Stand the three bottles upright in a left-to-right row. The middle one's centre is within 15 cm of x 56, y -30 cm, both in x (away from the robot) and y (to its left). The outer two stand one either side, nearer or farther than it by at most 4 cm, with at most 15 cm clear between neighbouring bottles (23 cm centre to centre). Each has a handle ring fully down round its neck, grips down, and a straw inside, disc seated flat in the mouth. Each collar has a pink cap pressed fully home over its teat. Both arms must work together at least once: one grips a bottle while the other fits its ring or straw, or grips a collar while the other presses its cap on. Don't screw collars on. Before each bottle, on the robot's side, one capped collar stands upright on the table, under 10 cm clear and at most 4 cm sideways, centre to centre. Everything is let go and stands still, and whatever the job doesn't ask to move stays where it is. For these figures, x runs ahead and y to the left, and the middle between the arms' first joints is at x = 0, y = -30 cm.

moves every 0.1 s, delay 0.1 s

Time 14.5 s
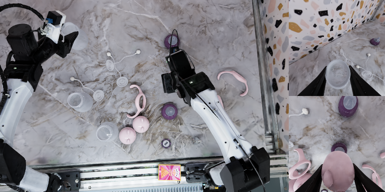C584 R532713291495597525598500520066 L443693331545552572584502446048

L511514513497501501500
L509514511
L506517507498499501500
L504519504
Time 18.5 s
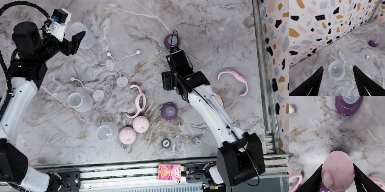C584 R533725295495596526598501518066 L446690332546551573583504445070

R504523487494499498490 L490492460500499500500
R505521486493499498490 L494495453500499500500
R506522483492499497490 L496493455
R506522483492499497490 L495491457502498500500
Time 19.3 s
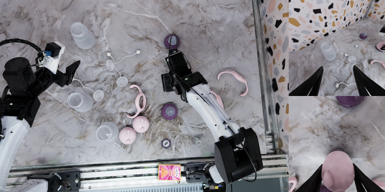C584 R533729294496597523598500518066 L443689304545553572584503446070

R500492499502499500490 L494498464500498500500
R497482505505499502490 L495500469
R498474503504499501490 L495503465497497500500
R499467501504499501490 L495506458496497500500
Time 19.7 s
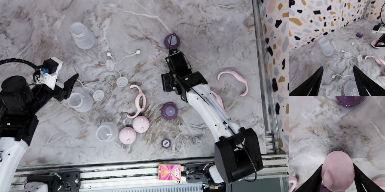C584 R533729294496597523598500518066 L443687293544551574585503447070

R499464501503499501490 L495507453496497500500
R500465499502499500490 L494507451496497501500
R500474499 L495508454496498501500
R501482497 L496509456495498501500
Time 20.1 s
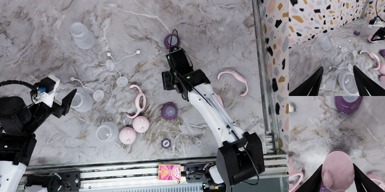C584 R533723295495597523598500518066 L442686280543550575586504449070

R501486497 L497510462495498501500
R500486498 L498511466495498500500
R499486500503499501490 L498511472495499500500
R499485501503499501490 L498512475495499500500
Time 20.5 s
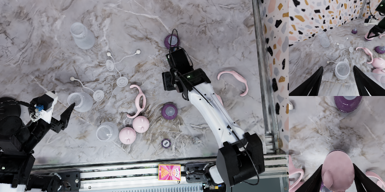C584 R533722294496598521598500518066 L441686269542550576586504450070

R498487501503499501490 L498511479496499501500
R498490502503499501490 L498510481496499501500
R499495501 L499512488496499501500
L500514494496499501500
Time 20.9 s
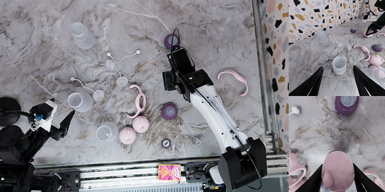C584 R533719294495597524598500518066 L441686264542549576587504450070

L501518498495499501500
L501517500495499501500
L500515501496499500500
L500512502497499500500
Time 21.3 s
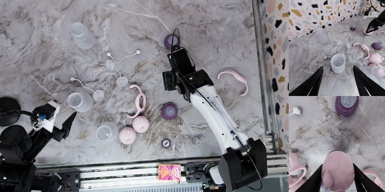C584 R533718294495597524598500518066 L442689263542553574587502450070

L499509501
L499506501
L499504500
L499504500
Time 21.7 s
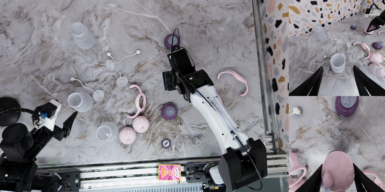C584 R533718294495597524598500518066 L442691264541554574587501450070

L499504499
L499504499
L499503500
hold
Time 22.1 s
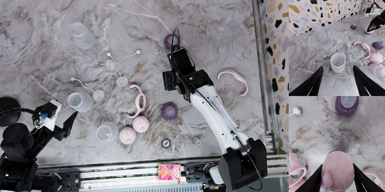C584 R533718294495597524598501518066 L442692263541554573587501450070

hold
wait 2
R492504508 L503502509503500500500
R483507516499501500490 L507505518505499500500
R477509522 L509511520504500500500
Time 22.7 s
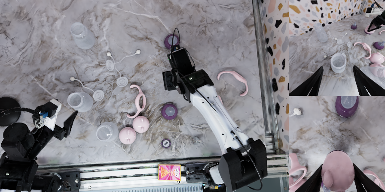C584 R533718295495597525598501519066 L442693265541554574587502451070

R474512522 L509512519504500499500
R478514516497501499490 L506509516504499499500
R483512514497502499490 L507508514504500499500
R487512512497502498490 L506509510502500500500
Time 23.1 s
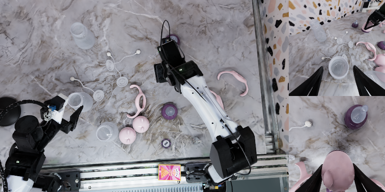C584 R525719302493596526598502520066 L445700269541554573587502450070

R489513510497502498490 L505511508500500500500
R492515507498502498490 L504506505
R495517505499502499490 L502501503
R498517503 L501497502
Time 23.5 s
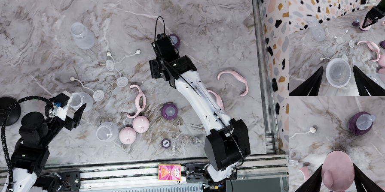C584 R521720306492596527598502520066 L446703271541555573587501450070

R500519503 L501497501
R501522500498502498490 L501498501
R502524498496502497490
R503524497496502497490 L501499500501500500473
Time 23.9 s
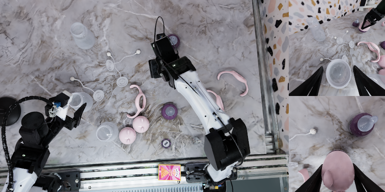C584 R521722306491596528598503520066 L446703271541554573587502450070

R503524496496502497490 L501499500500500500473
R503522496496502497490 L500500500500500500485
R503519497496502497490 L500500500500500500495
R502517498497502497490 L500494500500500500495
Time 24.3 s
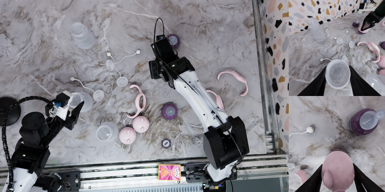C584 R521724306492596527598503520066 L446703271541554573587502450049

R502516498497502497490 L500490500500500500495
R502515498497502497490 L500487500500500500505
R502515498497501497490 L500484500
R502513498497501498490 L500481501
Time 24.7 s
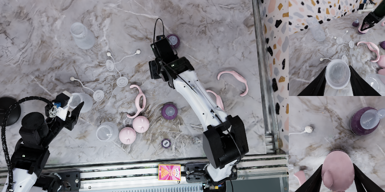C584 R521725306493596526598502519066 L446703271541555573587502450049

R501507499 L500480502
L500480502
L500482502
L500485501
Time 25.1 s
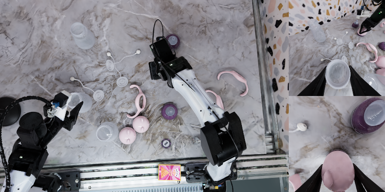C584 R522728305495597524598501519066 L446700271541555573587502450049

L500487501
L500488501
L500488502
L501488503
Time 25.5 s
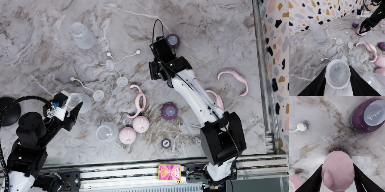C584 R522728305495597524598501519066 L446699270541556572587501450049

L501487503
L500488503
L500493501
hold
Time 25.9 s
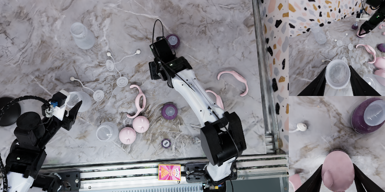C584 R522728305495597524598501519066 L446696271541554574587502450049

hold
hold
hold
hold
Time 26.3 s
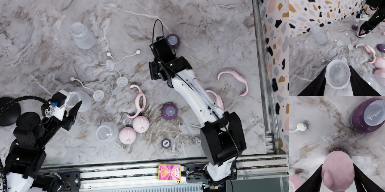C584 R522728305495597524598501519066 L446696271541554573587502450049

R500500500500500500515 L497494508500499500500
R500500500500500500515 L494486516499497500500
R500500500500500500512 L496479527502496500500
L499478534503497499500
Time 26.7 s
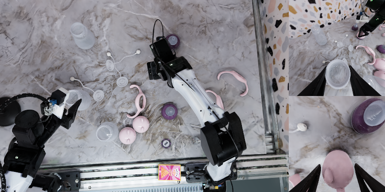C584 R522728305495597524598501519079 L446693274541554574587502451049

L499489525502497499500
R500485498501500500500 L500493524
R501470497 L502494524
R501456496502500501500 L504491529502498500500
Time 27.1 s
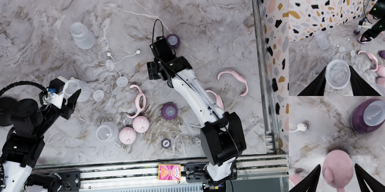C584 R521727305495597523598501519080 L447689281540553575588502452049

R502459496503500501500 L503493523503499500500
R504454492503500501500 L506493528503499500500
R505453489 L511494533
R504448490 L517494542502501500500
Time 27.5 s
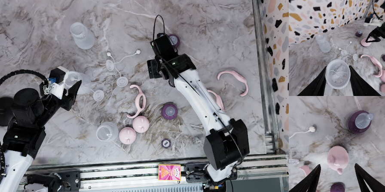C584 R521718305494597525598501519080 L448687288539553575588502453049

R504444491 L520495544
R503448494502500501500 L521497543502501499500
R503455496 L522498542
R503471496501500500500 L523502540501501499500
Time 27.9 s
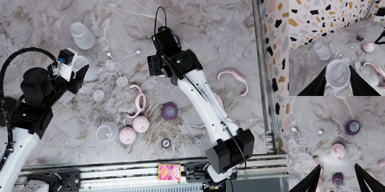C584 R521703305493596527598502519080 L454686302540554574587502451049

R502484498501500501500 L523505538499501500500
R503499495499500499500 L524507537
R504505494 L524509536498501501500
R504507494498500499500 L525512534497501501500
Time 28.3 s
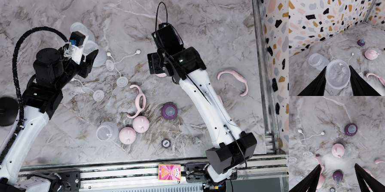C584 R521699306492596528598502519080 L462686314542553574586502449049

R504510494497500499500 L526514533497501501500
R503507496 L527516532497501501500
R503508497 L528518532497502501500
R503510497498501499500 L528518530497502501500
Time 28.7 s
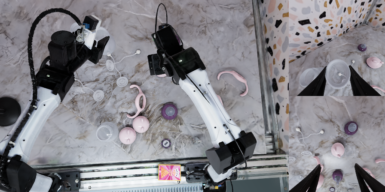C584 R521700305493596526598502519080 L471686326544553573585502447049

R502511497 L527519527497501501500
R502510498 L524520522497501501500
R502509499 L522520519
R501506500 L518519516499500500500
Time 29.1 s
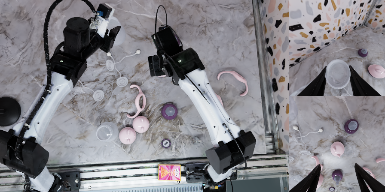C584 R522702304494597525598501519080 L480688335546552572583502445049

R501505500 L515518515501500499500
R501505500 L510521510
R501505500 L507521509
R501504500 L505520507501499500500
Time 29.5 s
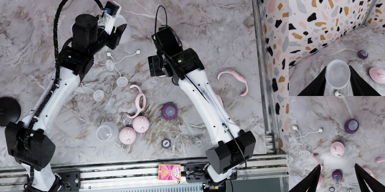C584 R522702304494597524598501519080 L484691337547552571583501444049

L503521505500500500500
L502524503
L502527501498500501500
L501530501497499502500
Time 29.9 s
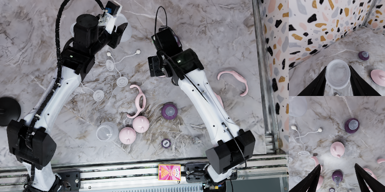C584 R522703304494597524598501518080 L485692339548551572583502444049

L500532500497499502500
L500533499496499502500
L500534498496500502500
L501530499497500502500
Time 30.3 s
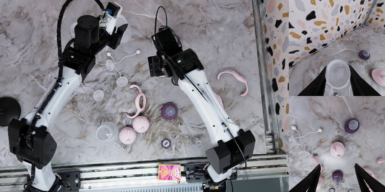C584 R522703304494597525598501518080 L485694338547551572583502444049

L501527499497500501500
L501525500
L501524500
L501524500
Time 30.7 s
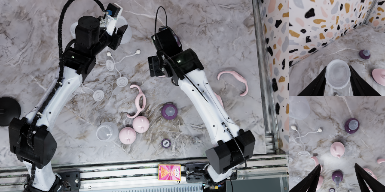C584 R522703304494597525598501518080 L485695338547552571583502444049

L501524500498499502500
L500522499497500502500
L501514499
L501503500
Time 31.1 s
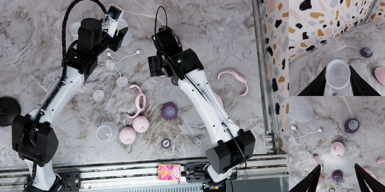C584 R522703304494597525598501518080 L485701338546554570583501444049

L500496500
L500495500
L500495500
L500496500
L500496500
L500496500
L500496500
L500496500
L500496500
R511493499500504501500 L500496500501500500522
R522487499501508502500 L500496500501500500522
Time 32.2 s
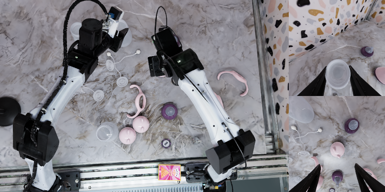C584 R522703304494597525598501518080 L485702338546555570583501444052

R533490497500512502500 L500496500501500500514
R542494496498515502500 L500496500
R538499496497515502460 L498483495502500499500
R531503495496513502460 L495469490504500498500
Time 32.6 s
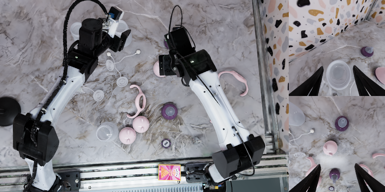C584 R532702303497597525600502507072 L485702338546555570583501444069

R525504495495511502470 L492456486505500498500
R516501495497508502491 L493458488505500498500
R522500496496510502495 L490465484503501500500
R529502494495513503500 L486482477498502502500
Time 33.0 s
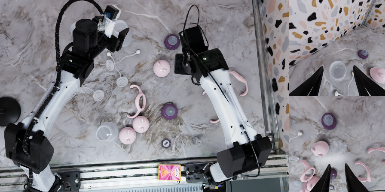C584 R541704303500598521600502495033 L484690335548549573583503444069

R536507495493516503500 L488496473495507508500
R539513495492518503500 L494501473493513512500
R536515495492517503500 L500508471492518515500
R534518494491517503500 L502512468491521517500
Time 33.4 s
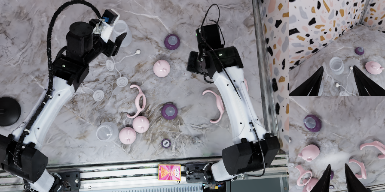C584 R554705303503599516598501478033 L482687329549553569579508439069

R534515497492517503500 L503520467490521517500
R534513499493517504500 L503526466488521518500
R531512500493515504500 L502533465487521518463
R527510501494514504500 L504538463485522518463
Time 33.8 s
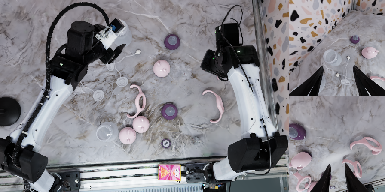C584 R567708303504599512592501460033 L482690322550566557565516425061

R521508502495511503500 L507540460485523518479
R517508501496510503500 L507541457484523519500
R514508500495508503500 L507538456484523519500
R513508500495508504500 L507534456484523518500
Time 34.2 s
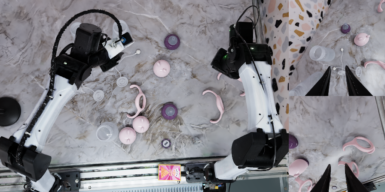C584 R575709303504600508586500449033 L485696313547578541545519413033

R511508501495507504500 L507532457485522518500
R509508500496506504500 L506533457485521519500
R507508500496505503500 L505533459486519519500
R505508500496505503500 L504531462486518518500
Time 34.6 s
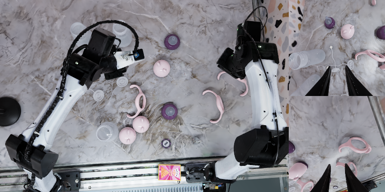C584 R580709302504600506582500443033 L490701302542587526522518404033

R502510500496504503500 L502529467487515516500
R500511500496503503500 L501526471488513515500
R499513499496501503500 L499525474489511514500
R498515498496501503500 L498524476489510513500
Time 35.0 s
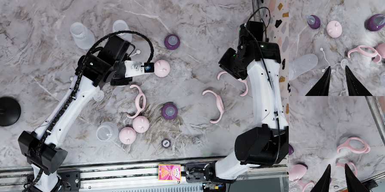C584 R581710302504600505581500441033 L494705295534593515504515401033

R498516498496501503500 L497524477489509512500
R498517499496501503500 L496523479489507511500
R498517499496501503500 L496523481490506510500
R498518499496501503500 L496522483490506509500
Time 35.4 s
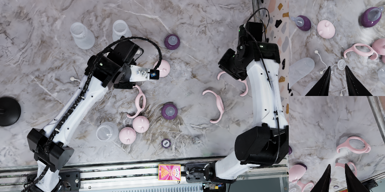C584 R581711302504600504581499441033 L496707292528595510494512401033

R498517499496501503500 L496521486491504508500
R498515499497501503500 L495520489492502506500
R499513500497501503500 L493521488491501506500
R499512500497501503500 L491522487491500506500
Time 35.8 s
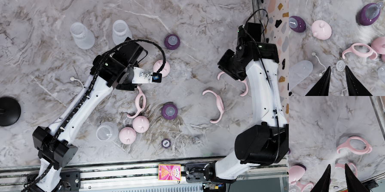C584 R581713301503600503580499441033 L497709291526596507490510401033

R499511500497500503500 L491522487491500506500
R498511500497500502500 L492522487491500506500
R498509501498500502500 L492522487491500505500
R498505501 L493522488491500505500
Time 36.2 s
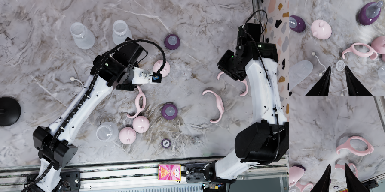C584 R581715301502600501580499440033 L497710290525597507490510401033

L493523488491500505500
L493523488491500505500
L493524488491500505500
L493524488491500505500
